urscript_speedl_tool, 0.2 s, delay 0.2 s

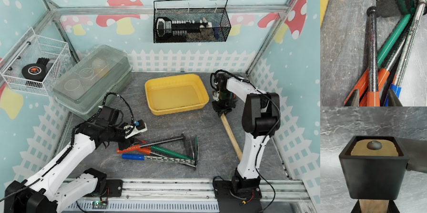R 338 778 487, 17 98 -12, 97 -15 17, 23. L -97 697 307, 66 73 17, 26 -2 -96, 34. Camera 829, 0 82 57, 100 0 0

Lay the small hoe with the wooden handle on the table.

speedl(in_tool([0.000, -0.001, 0.003, 0.01, 0.00, 0.01]), a=5) # right
rq_move(255) # right
speedl(in_tool([-0.001, 0.005, 0.000, -0.01, 0.01, 0.00]), a=5) # left
rq_move(164) # left
